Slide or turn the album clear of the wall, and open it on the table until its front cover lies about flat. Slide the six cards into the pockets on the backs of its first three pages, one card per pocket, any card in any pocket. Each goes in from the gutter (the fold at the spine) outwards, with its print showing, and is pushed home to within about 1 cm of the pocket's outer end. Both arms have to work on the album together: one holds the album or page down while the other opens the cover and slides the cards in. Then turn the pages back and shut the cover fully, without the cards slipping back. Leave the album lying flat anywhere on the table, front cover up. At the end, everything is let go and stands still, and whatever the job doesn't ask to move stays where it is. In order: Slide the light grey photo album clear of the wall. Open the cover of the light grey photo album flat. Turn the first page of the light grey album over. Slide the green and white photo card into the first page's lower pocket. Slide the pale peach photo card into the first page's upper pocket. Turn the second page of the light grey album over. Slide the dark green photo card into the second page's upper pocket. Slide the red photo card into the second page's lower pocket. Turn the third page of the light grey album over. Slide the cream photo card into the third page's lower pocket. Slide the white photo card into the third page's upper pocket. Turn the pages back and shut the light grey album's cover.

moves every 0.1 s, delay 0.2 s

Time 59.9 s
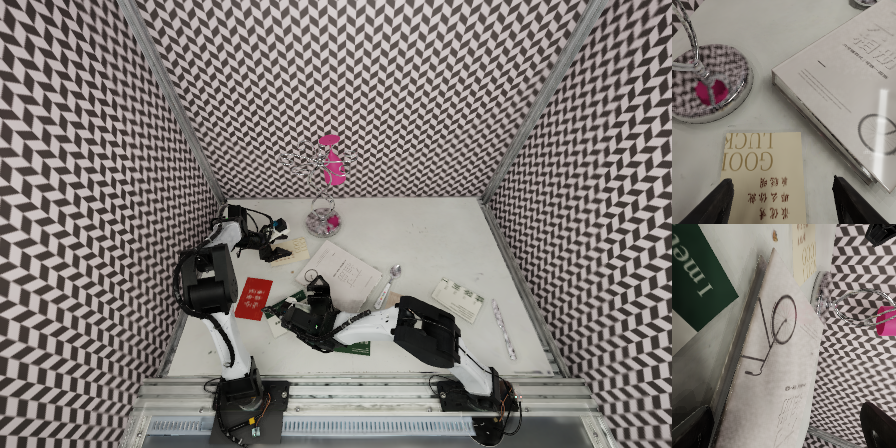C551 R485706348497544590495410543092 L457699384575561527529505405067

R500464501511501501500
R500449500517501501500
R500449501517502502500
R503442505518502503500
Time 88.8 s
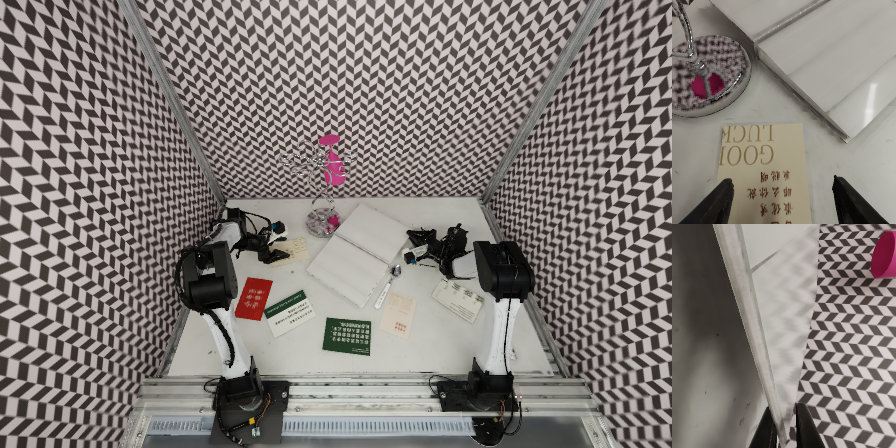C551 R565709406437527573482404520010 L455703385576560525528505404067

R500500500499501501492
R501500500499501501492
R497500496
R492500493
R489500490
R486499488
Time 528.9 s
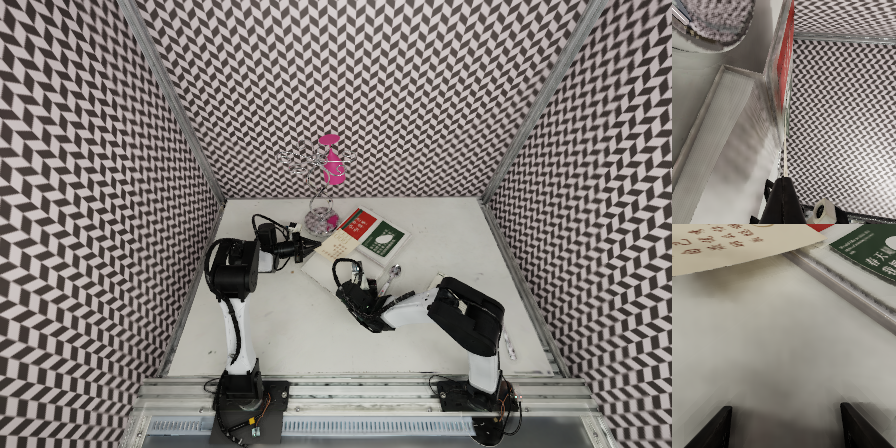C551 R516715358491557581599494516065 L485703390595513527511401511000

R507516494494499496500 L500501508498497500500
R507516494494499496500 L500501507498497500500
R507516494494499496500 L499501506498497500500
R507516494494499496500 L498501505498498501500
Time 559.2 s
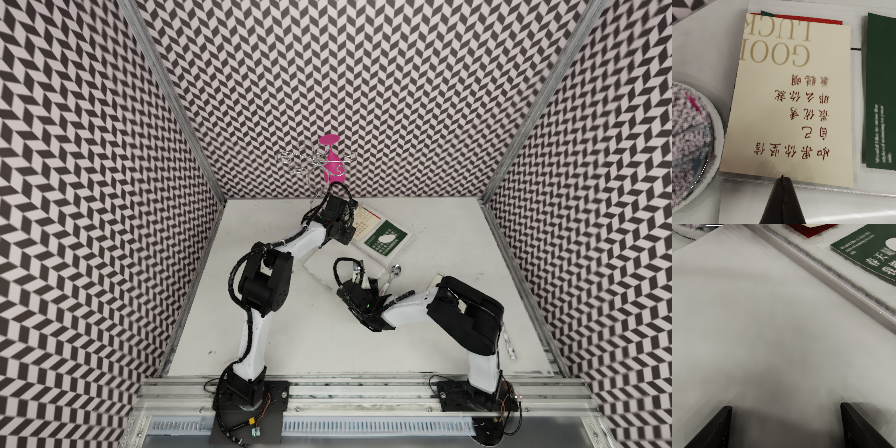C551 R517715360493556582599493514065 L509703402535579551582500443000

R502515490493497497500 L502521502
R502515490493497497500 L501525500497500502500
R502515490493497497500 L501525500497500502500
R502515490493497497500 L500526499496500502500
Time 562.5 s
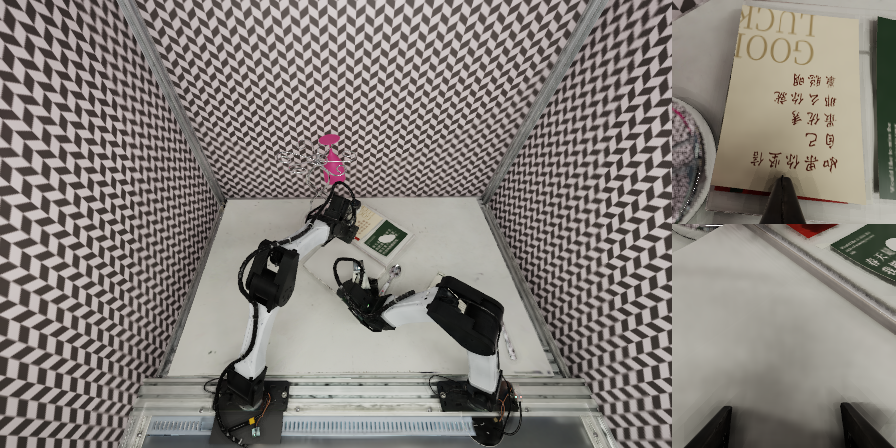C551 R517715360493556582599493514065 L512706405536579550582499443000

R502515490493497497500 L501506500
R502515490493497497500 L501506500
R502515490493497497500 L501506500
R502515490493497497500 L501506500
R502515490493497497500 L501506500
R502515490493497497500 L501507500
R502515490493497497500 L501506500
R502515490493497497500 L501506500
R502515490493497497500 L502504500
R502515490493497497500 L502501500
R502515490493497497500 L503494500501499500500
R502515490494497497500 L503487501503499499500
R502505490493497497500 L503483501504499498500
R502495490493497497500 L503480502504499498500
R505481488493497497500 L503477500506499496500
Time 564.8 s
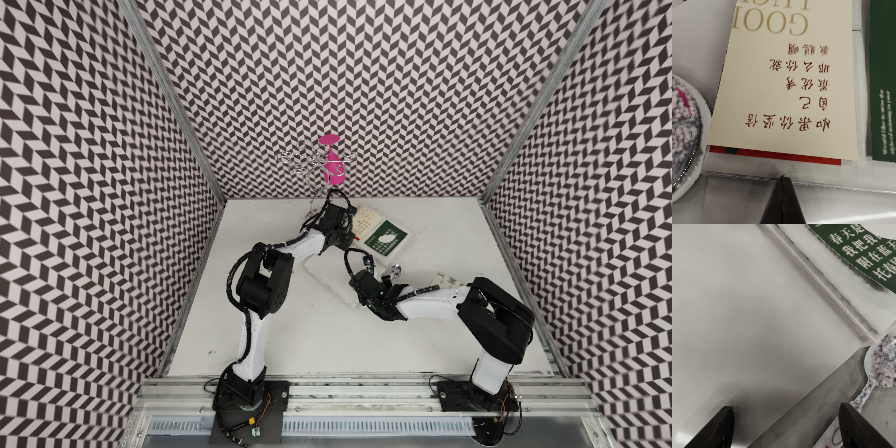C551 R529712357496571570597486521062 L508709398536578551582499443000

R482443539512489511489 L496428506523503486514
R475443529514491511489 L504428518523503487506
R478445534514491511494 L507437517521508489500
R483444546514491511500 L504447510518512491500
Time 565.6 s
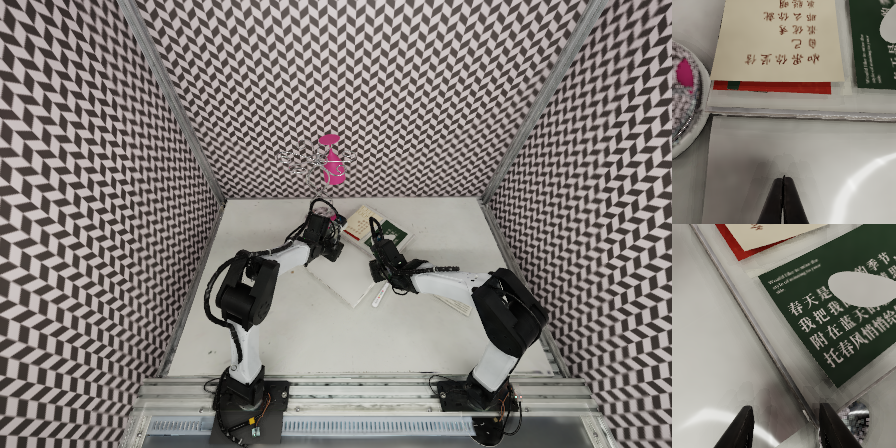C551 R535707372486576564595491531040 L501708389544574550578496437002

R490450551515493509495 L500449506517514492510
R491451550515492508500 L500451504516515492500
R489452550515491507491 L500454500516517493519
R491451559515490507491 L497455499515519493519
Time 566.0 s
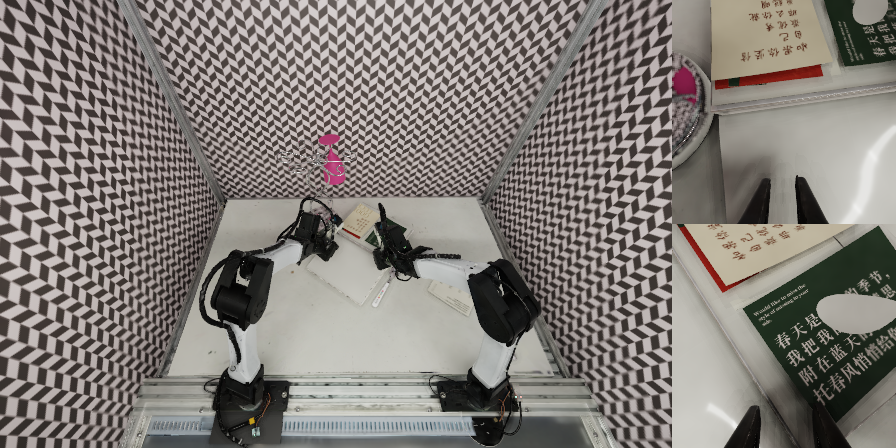C551 R538706382481577561593495535032 L498706389551572547571496429019

R497451564516492507495 L493457499515519493510
R499453565516492506490 L494458498515520493519
R497454563515491505491 L496458498516521493518
R494454561515489505495 L497459499516521494510
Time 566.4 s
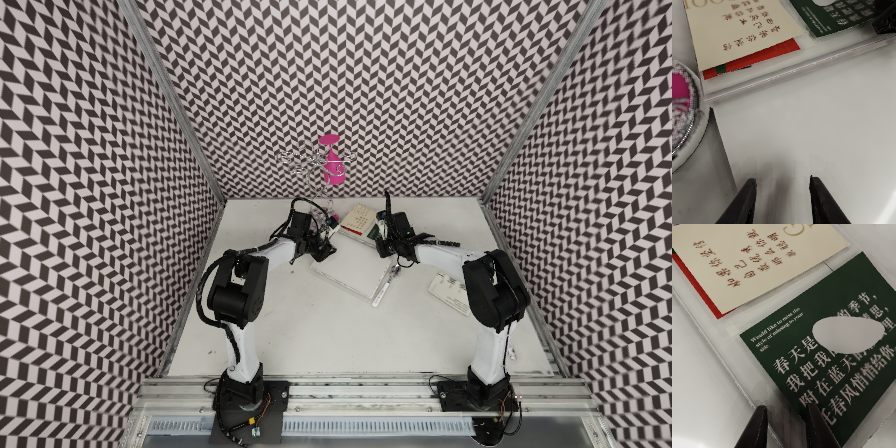C551 R540706394476577559592498540021 L494706387559570540560495421041

R497457561515489505493 L498460501516521494510
R497459560515489505493 L499461503515521494510
R497460558514489504500 L499464504515521494505
R497466556513489503496 L500470503513521494500
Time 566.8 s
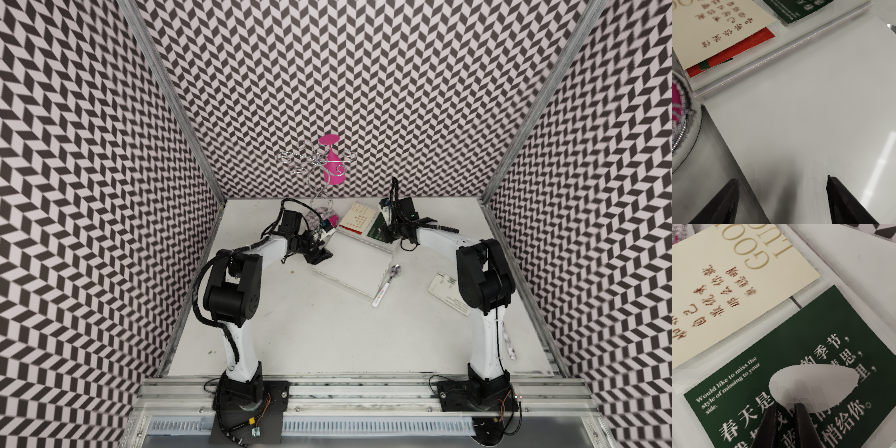C551 R544706409471577557590501544007 L491705385566568532547496412061

R497469555513488503500 L501474501512521494500
R498470554513488503500 L502473501511521494500
R497476549513486503500 L504471502511516494500
R495479542513486503500 L504471502511511494500
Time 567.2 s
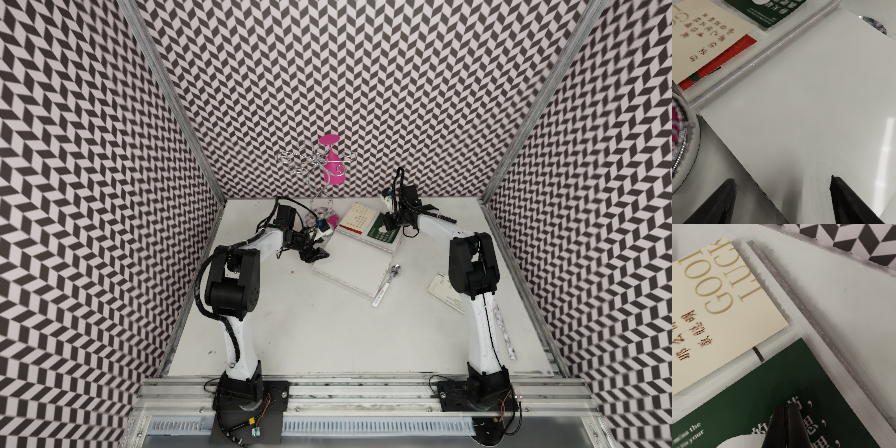C551 R547709423466577554586503550000 L489704384571566522531498405064

R493480535512486503500 L505471502510507494500
R492480530512487503500 L505471505510505494500
R490478522511490502500 L504471507510504494500
R490483514510493501500 L504471509510503494500
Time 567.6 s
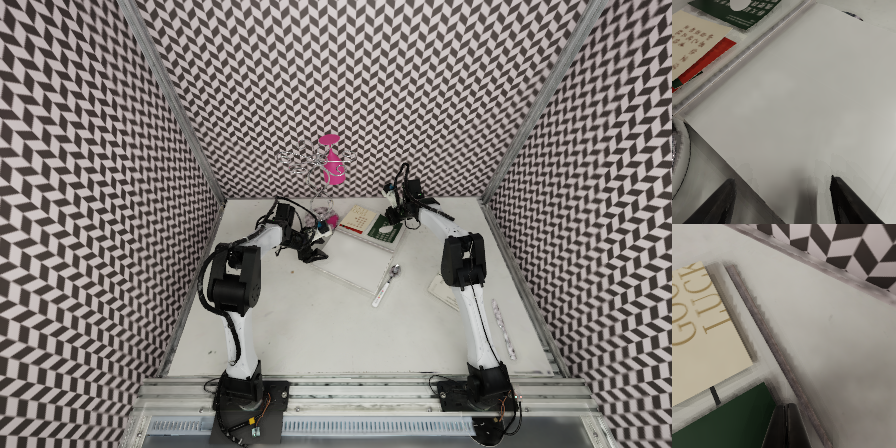C551 R549713434458575551582506558000 L489704383574566516523498403064

R489484509510494500500 L503473509510502495500
R489486509510495500500 L502477507508501497500
R489488508510496500500 L502481505507500498500
R489490507509496500500 L501484505506500499500
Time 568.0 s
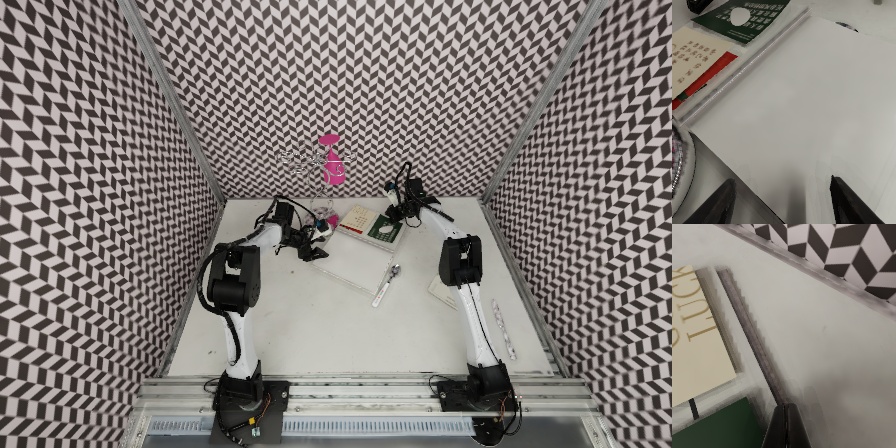C551 R550715436456574551579506561000 L489702384576563516520500402064

R489492505508497499500 L501489504504500499500
R489494504507497499500 L500496502
R489495502506497498500
R488494500504497498500 L499503500
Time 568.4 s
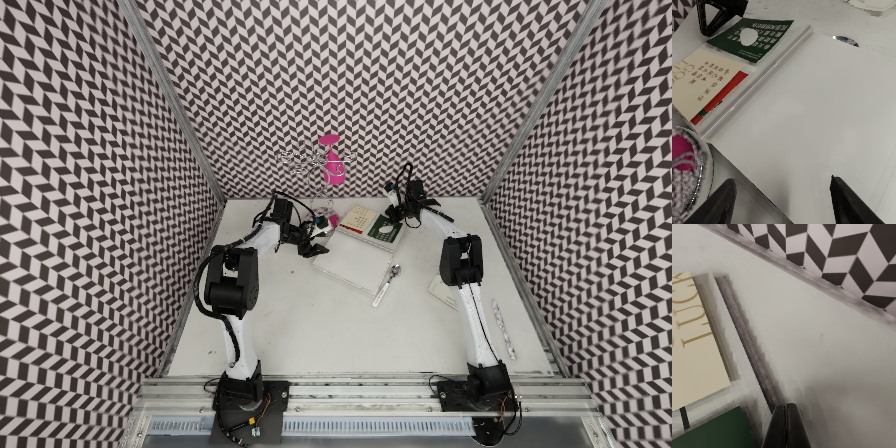C551 R550716438454571554579504561000 L490697385578560519520506402064

R487494497503497498500 L499503499
R487493497503497498500 L499503499
R487493497503497498500 L499503499
R487493496502496498500 L499503500
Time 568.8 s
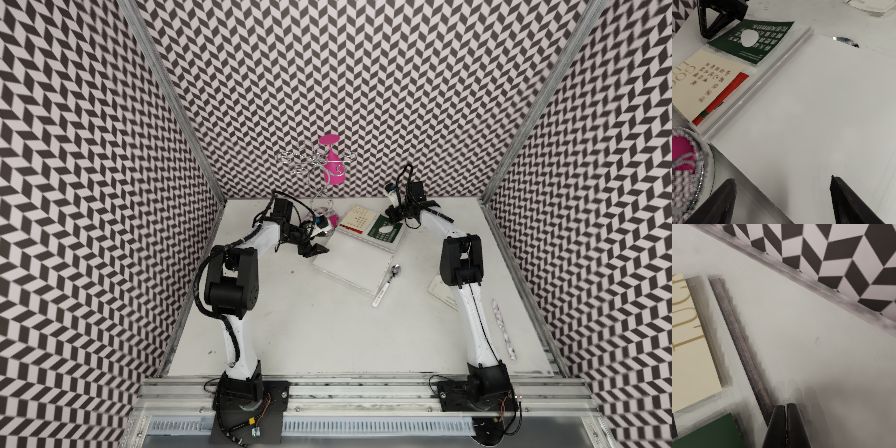C551 R550716439454569556579503561000 L490696385578560519520506402064

R487493496502497498500 L500503499
R487493496502497498500 L500503499
R488493496502497498500 L500503499
R488493496501497499500 L500503499
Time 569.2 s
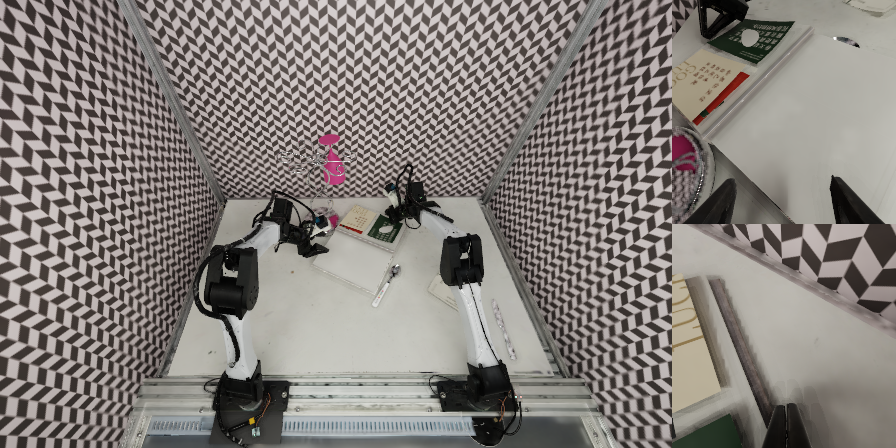C551 R550716439454569556579502561000 L490696385578560519520506402064

R490494497501497499500 L500502499
R491493498 L500502499
R493494499 L500502499
R495494500 L500502499
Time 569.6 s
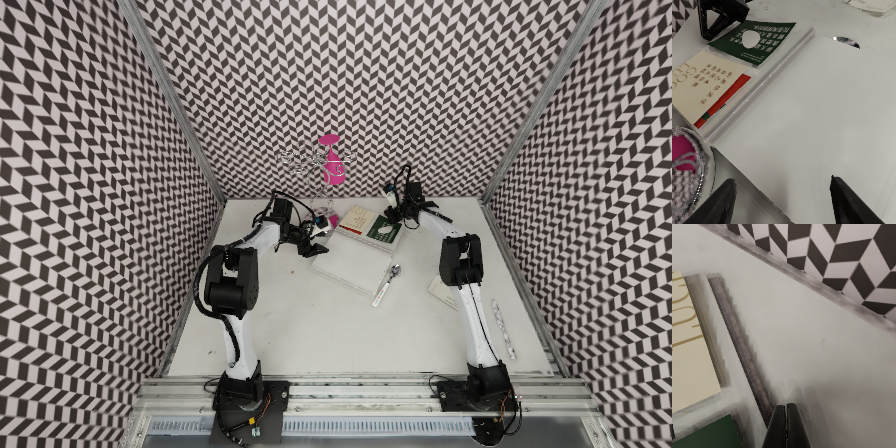C551 R549716438455570556578501562000 L490696385578560519520506402064

R497494501 L500502499
R499494502 L500502499
R500494503 L500502499
R500494503 L500502499
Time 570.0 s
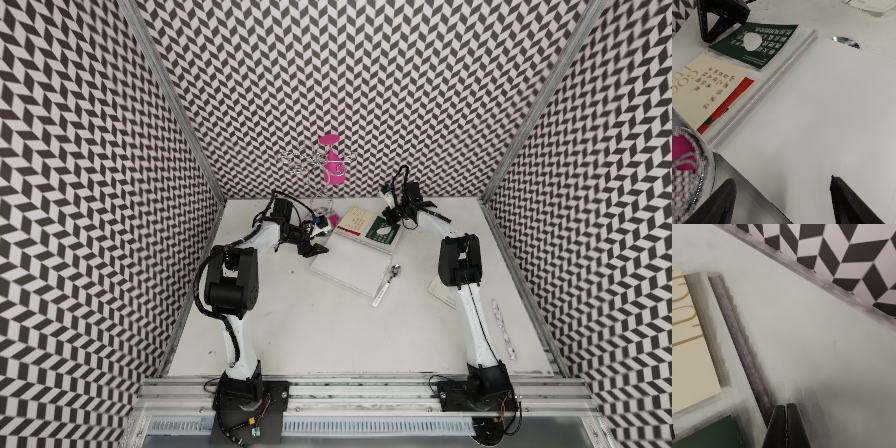C551 R547716437455570555577500563000 L490696385578560519520506402064

R500494503 L500502499
R500494503 L500502499
R501494504 L500502500
R501494504 L500502499
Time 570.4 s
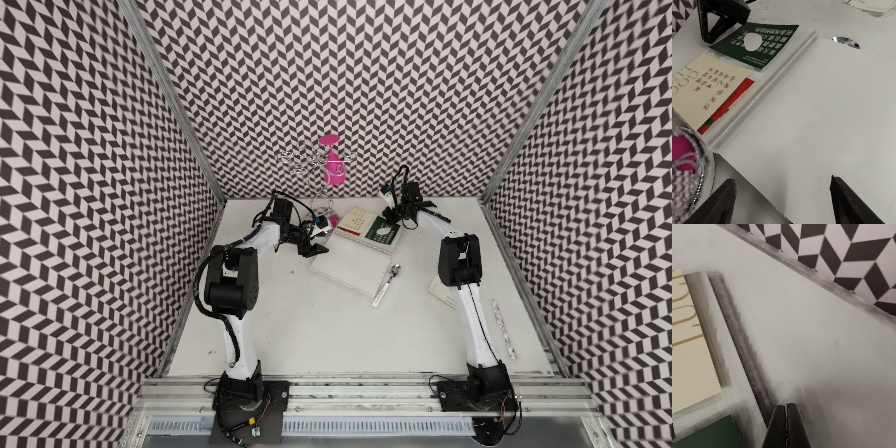C551 R547716437455571554577501564000 L490696385578560519520506402064

R500494504 L500502500
R501494504 L500502499
R501495504 L500502499
R501495504 L500502500
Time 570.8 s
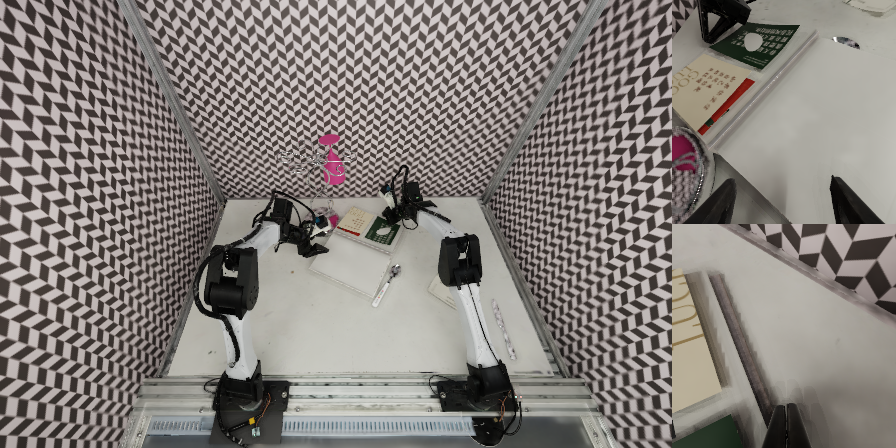C551 R547716437455571554577501564000 L490696385578560519520506402064

R501495504
R501495504
R501492504
R501489504
R501486504
R501483505
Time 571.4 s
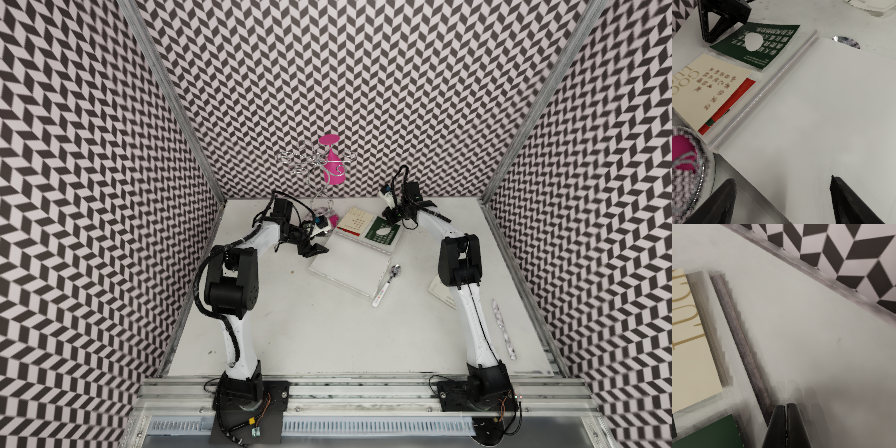C551 R546716437454571553577502564000 L490696385578560519520506402064

R502481505503501500500
R502481505503501500500
R503482505503501500500
R503480505503502500500
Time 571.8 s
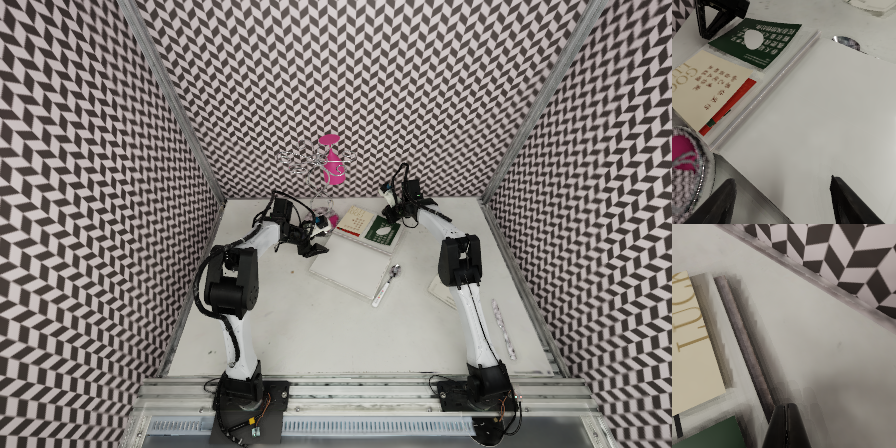C551 R546714436453571552576503564000 L490696385578560519520506402064

R503479506503502500500
R504478506503502500500
R504477506504502500500
R504481506503502500500
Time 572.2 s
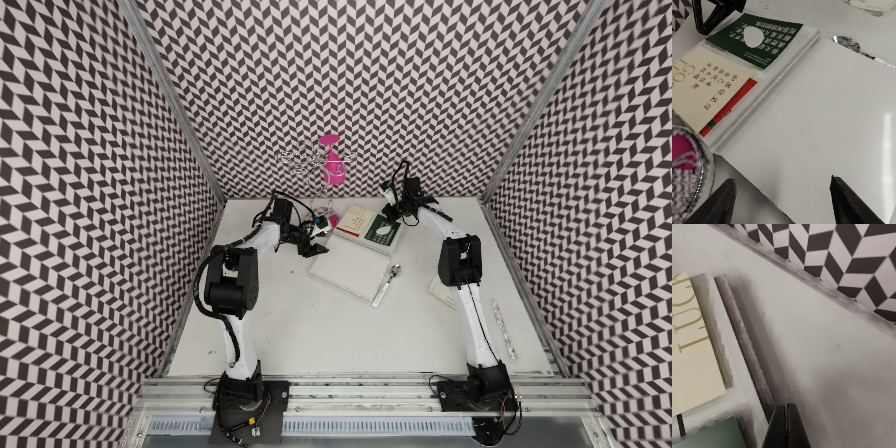C551 R546711436453571552576503565000 L490697385578560519520506402064

R505482505502502499500
R505478505503502499500
R505484506503502499500
R505496504
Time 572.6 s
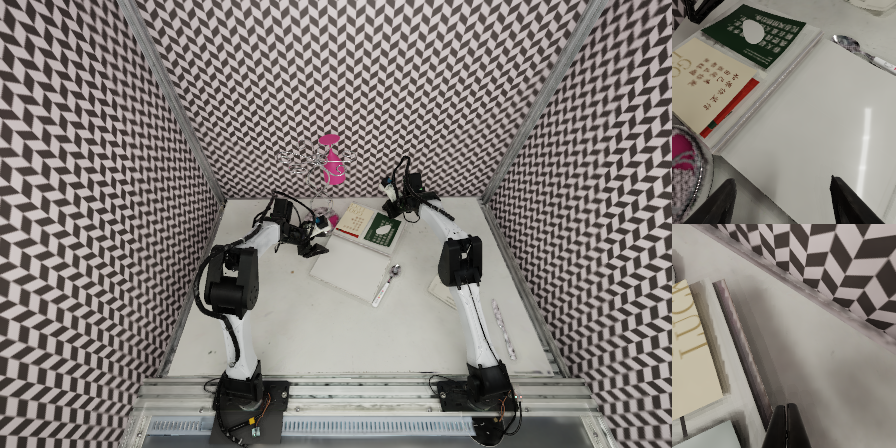C551 R545705437452570553576503565000 L490697385578560519520505402064

R505498505
R505498506503502499500
R505498507503502499500
R505499507503502499500
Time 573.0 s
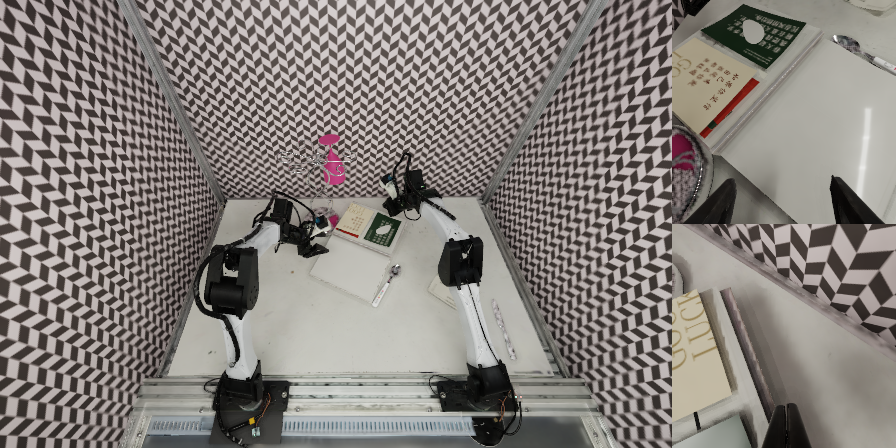C551 R545703436453571552576503565000 L490697385578560519520505402064

R504499507503502499500
R504499506503502500500
R504500505
R503501503
hold
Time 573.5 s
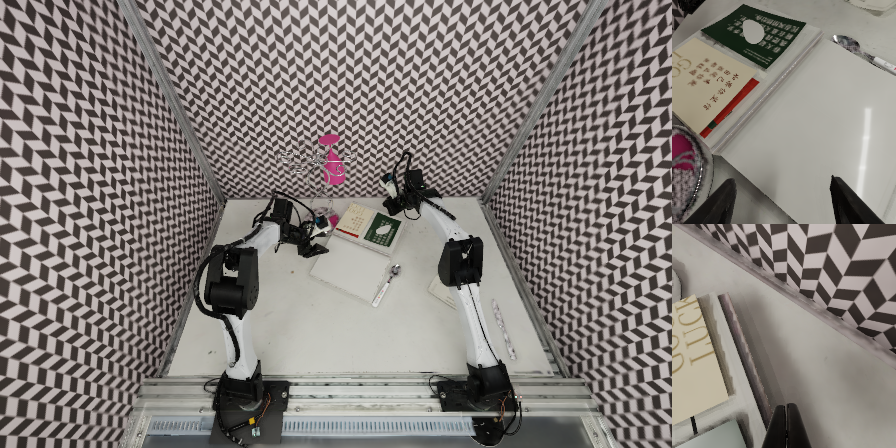C551 R546702437453570554576502565000 L490697385578560519520505402064

hold
hold
hold
R508500502502497502500
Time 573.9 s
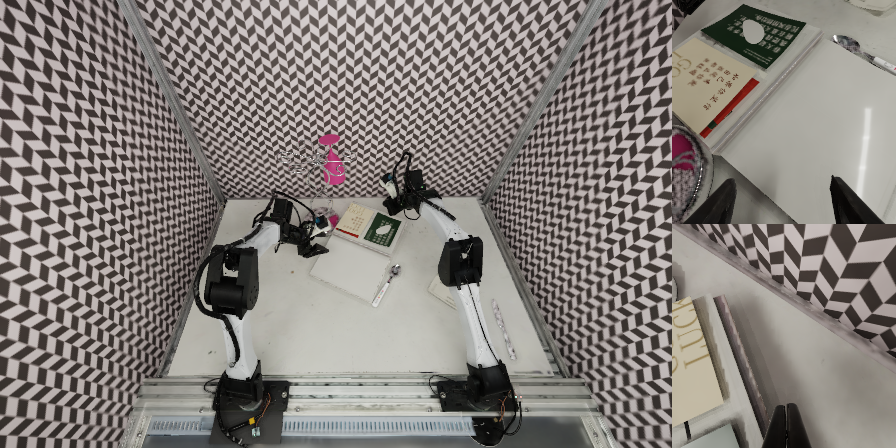C551 R546703438453569555577501564000 L490697385578560519520505402064

R515499506504495504500
R516497506505494505500
R517491508507494506500
R512491507507493506500
R506488505507491505500
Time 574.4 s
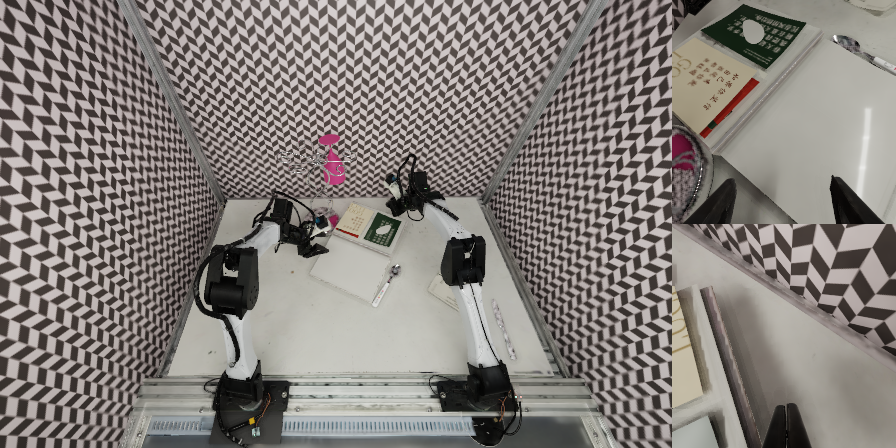C551 R550705439451568555576502565000 L490697385578560519520505402064

R502485504507491505500
R501488504506492505500
R500494503505494504500
R499498502504495503500
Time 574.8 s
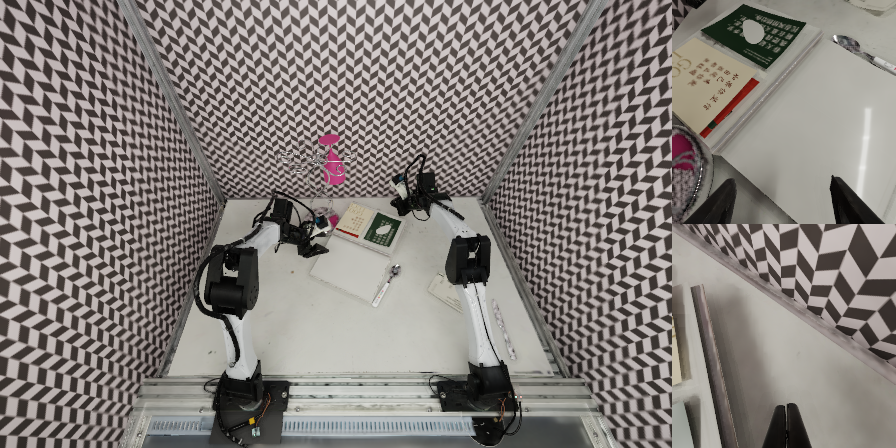C551 R554705441446564556573502568000 L490697385578560519520505402064

R497504500503496502500
R497506498501496501500
R498503498501497501500
R498496500502497501500
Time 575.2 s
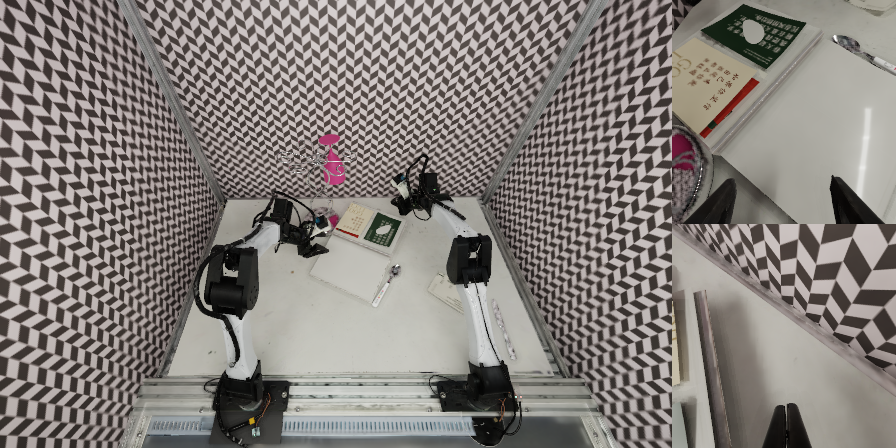C551 R554705441444561556572502569000 L490697385578560519520505402064

R498496500502497501500
R498496499501497501500
R497496499501497501500
R498496499501497501500
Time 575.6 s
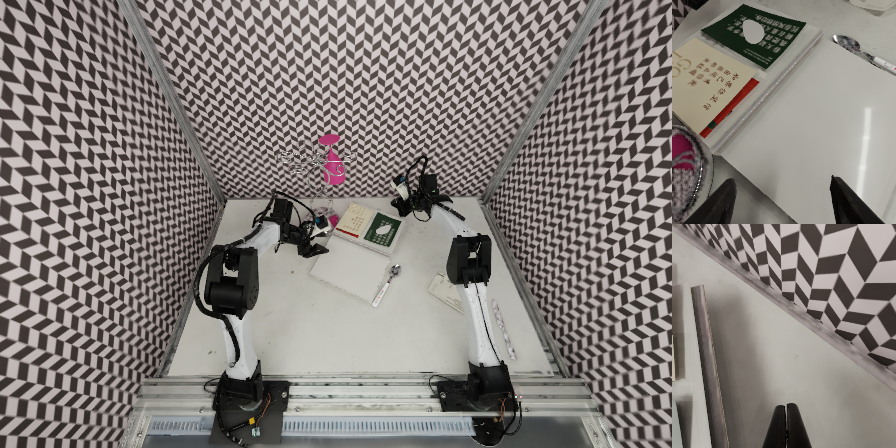C551 R554706441444561556572501570000 L490697385578560519520505402064

R499497500
R500497500
hold
R501502500
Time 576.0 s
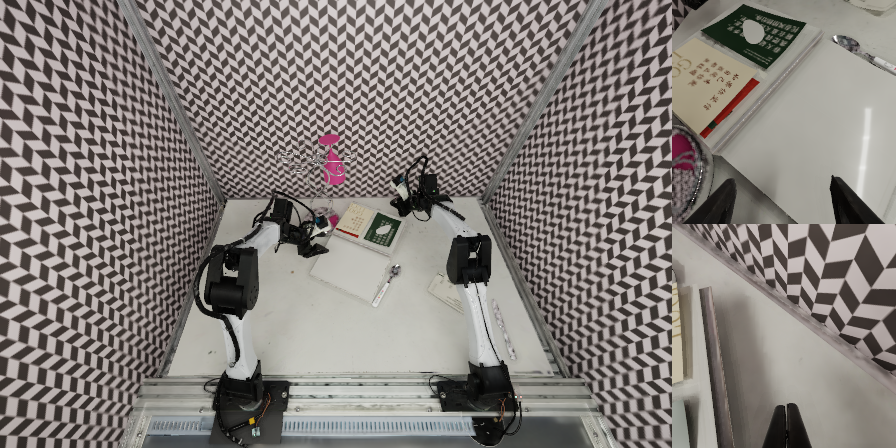C551 R553705441442560555570501572000 L490697385578560519520505402064

R501503499
R501503499
R501504499
R501504499
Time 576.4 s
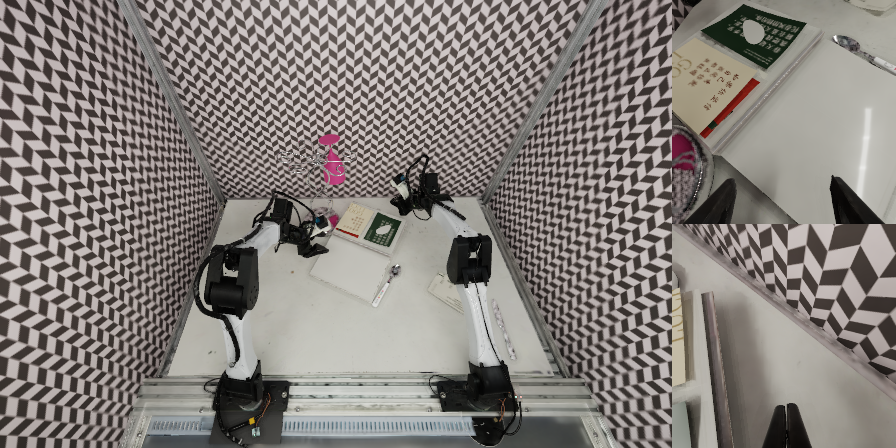C551 R554704442442559556569501572000 L490697385578560519520506402064

R501503499
R500502499
hold
hold
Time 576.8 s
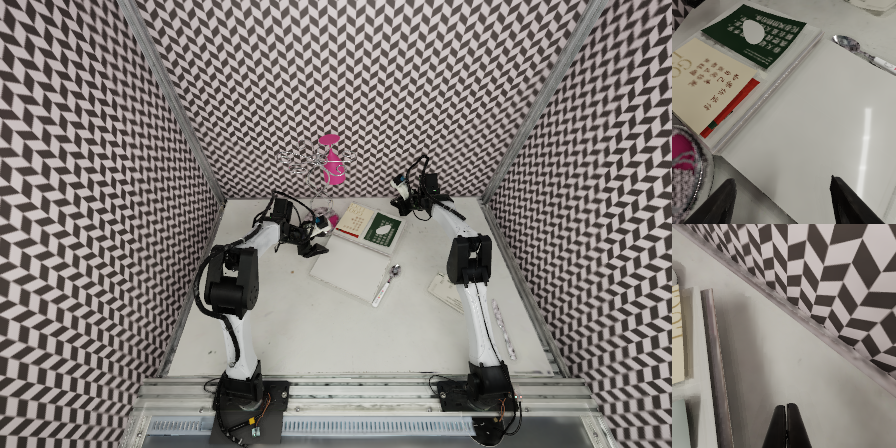C551 R554704441442560555570501572000 L490697385578560519520506402064

R503502497502496495500
R506503494505491491500
R508503491507487487500
R510502490508484485500
R510501489508483484500
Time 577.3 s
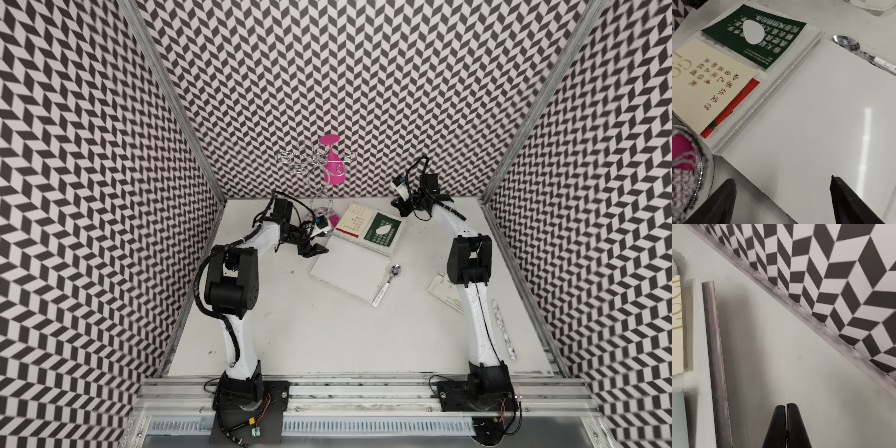C551 R555705441442561554566497575000 L490697385578560519520506402064

R509499489509482484500
R507497489510481484500
R507499488509481483500
R507498488509481483500
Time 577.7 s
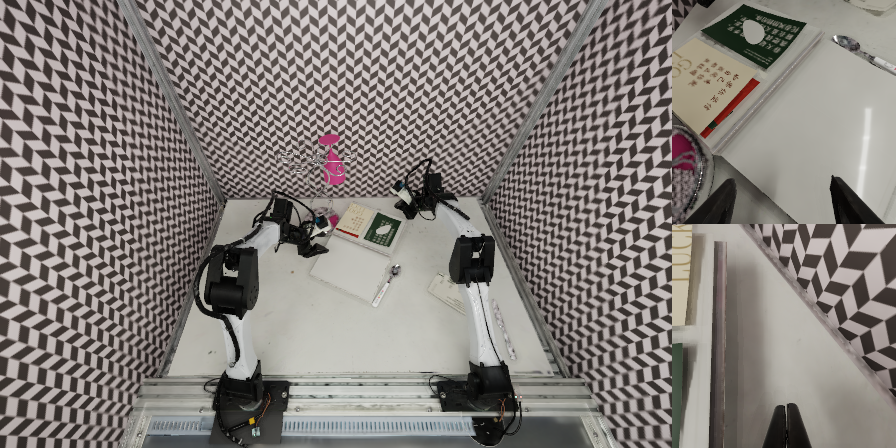C551 R558707438444566550552482583000 L490697385578560519520506402064

R508496489510481483500
R510498489510481483500
R511499489510482483500
R509504492507487487500
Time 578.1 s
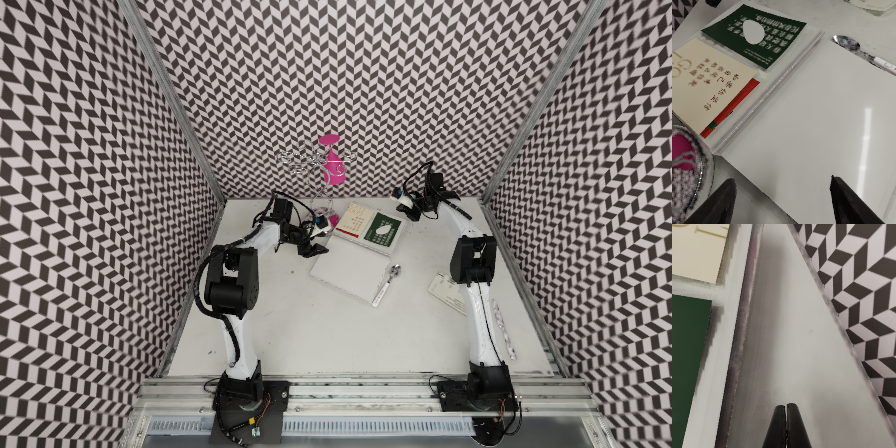C551 R560708435445570545532468589000 L490697385578560519520506402064

R506510494505492491500
R503513494502497494500
R502512496502499496500
R499497498505500497500
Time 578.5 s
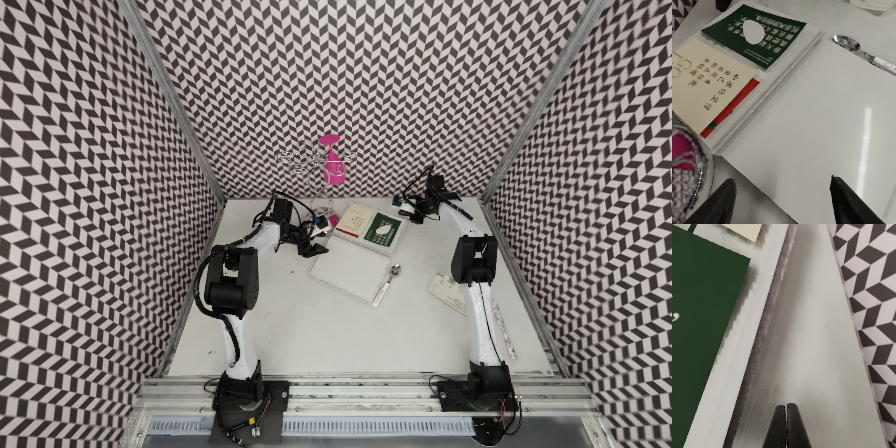C551 R562713432446574541517462591000 L490697385578560519520506402064

R496487498506500498500
R496485494505500499500
R496485492503500499500
R496485490
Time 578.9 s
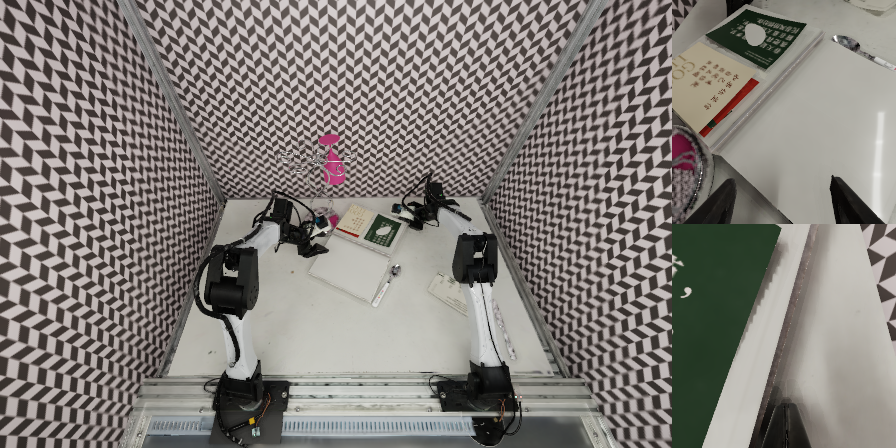C551 R563718430447574541516461591000 L490697385578560519520506402064

R496485488
R496485486
R496485485
R495485486
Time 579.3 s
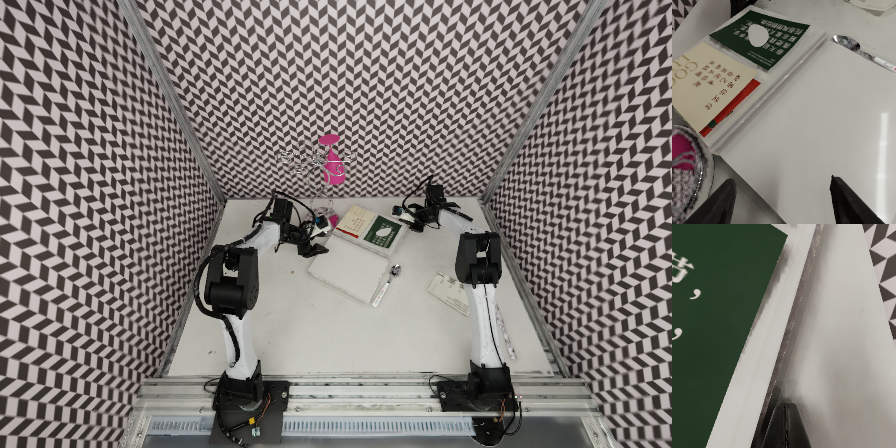C551 R563718428447574542516460590000 L490697385578560519520506402064

R495485487
R494485489
R494485489
R494484489
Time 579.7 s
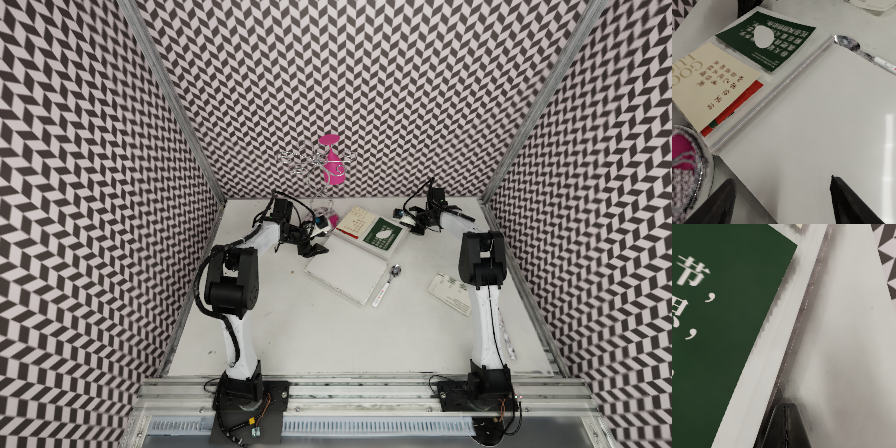C551 R563718424448574542516460590000 L490697385578560519520506402064

R494484489
R493484492
R493484495
R493484496
